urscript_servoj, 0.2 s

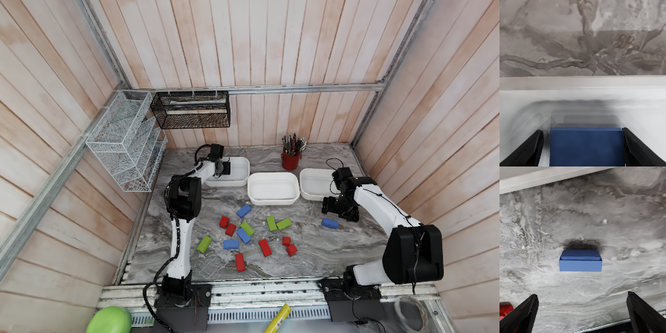R joints 3 82 59 -62 3 24, 250 -299 101, 7 -3 -100, -35 -94 1, 88. L joints -12 138 106 -25 -6 -8, 579 202 22, 55 -1 -83, -3 -100 -1, 74. Camera -121 48 897, 63 0 -78, -3 -100 -2
servoj([0.0489, 1.4350, 1.0223, -1.0837, 0.0457, 0.4133]) # right
rq_move(19) # right
servoj([-0.2028, 2.4004, 1.8484, -0.4384, -0.1034, -0.1438]) # left
rq_move(56) # left

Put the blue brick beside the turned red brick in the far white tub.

rq_move(21) # right
servoj([-0.2023, 2.3968, 1.8462, -0.4325, -0.1078, -0.1434]) # left
rq_move(55) # left
